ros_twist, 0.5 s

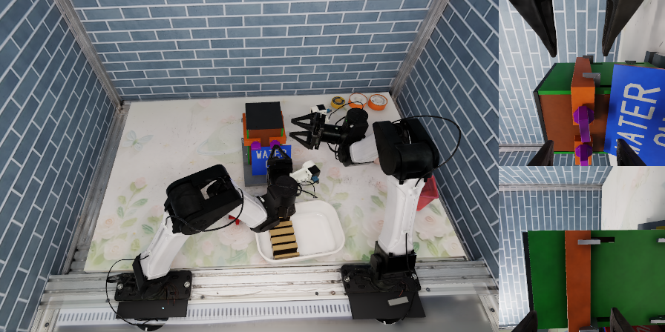R 437 -112 151, 26 97 0, 0 0 -100, 60. L 338 -46 146, 100 3 0, 0 0 -100, 55. Camera -179 35 836, 57 0 -82, -3 -100 -2

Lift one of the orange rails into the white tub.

right_twist: {linear: {x: 0.000, y: -0.001, z: 0.001}, angular: {x: 0.00, y: 0.00, z: 0.00}}
right_gripper: {position: 0.060}
left_twist: {linear: {x: 0.001, y: 0.000, z: 0.001}, angular: {x: 0.00, y: 0.00, z: 0.00}}
left_gripper: {position: 0.054}
